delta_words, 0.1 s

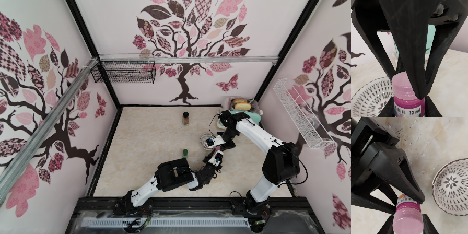R 247 750 396, -21 97 -11, -27 6 96, 34. L 237 787 390, 51 -1 86, 85 17 -50, 33. Camera 885, -1 76 65, 100 2 0

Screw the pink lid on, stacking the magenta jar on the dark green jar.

R down 2 near 1 tipnear 4 cw 17 tipright 2 close 16 L right 1 up 5 cw 1 tipright 1 close 5
